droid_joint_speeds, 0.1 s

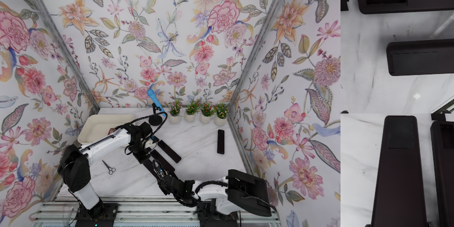R joints 72 78 21 15 21 15, 153 -18 55, 55 55 -63, 73 -68 4, 47. L joints -38 101 81 -72 4 9, 242 101 121, -6 -4 -100, -73 -68 7, 82. Camera -112 -68 870, 68 0 -73, 0 -100 0

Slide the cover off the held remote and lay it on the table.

[0.02, 0.01, 0.01, 0.00, 0.01, 0.02, 0.99, -0.01, -0.02, -0.02, 0.01, -0.01, 0.01, 0.13]
